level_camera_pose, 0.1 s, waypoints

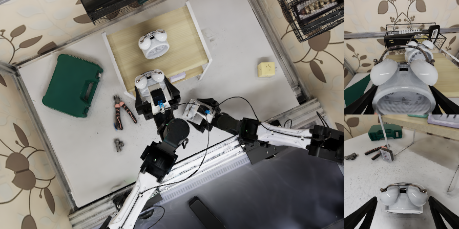R 101 1022 70, -79 49 38, 45 4 89, 94. L -58 719 126, -36 19 91, 93 7 35, 84. Camera 1104, 0 100 5, 100 0 0
R525756268421549538545504589094 L486680281464519591593507535084

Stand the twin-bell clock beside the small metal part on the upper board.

R523762269427557537546501589094 L482676291465513593594501535042
